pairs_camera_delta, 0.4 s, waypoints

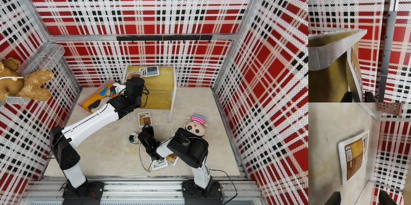R -45 166 927, -16 -46 88, -8 -88 -47, 45. L -104 -118 754, -12 -63 76, -2 -77 -64, 14. Camera 881, -1 -63 -77

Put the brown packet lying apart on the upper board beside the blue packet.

R: position x=+0 y=+0 z=+0 rotation rx=+0.0 ry=+0.0 rz=+0.1 grip=+1 | L: position x=+5 y=+9 z=+20 rotation rx=-0.3 ry=-0.2 rz=+0.2 grip=+12
